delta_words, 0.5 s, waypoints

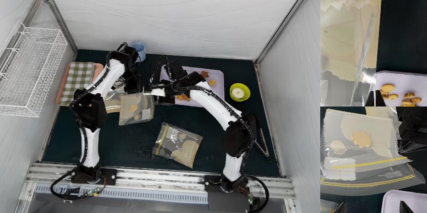R 0 771 454, -58 80 16, -4 -22 97, 56. L -98 835 528, 26 96 -1, 0 1 100, 2. Camera 961, 2 88 47, 100 -2 0

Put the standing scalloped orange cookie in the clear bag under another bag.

R right 46 up 12 away 51 tipnear 2 cw 8 open 1 L left 18 up 24 near 4 tipaway 5 ccw 3 tipright 10 close 2
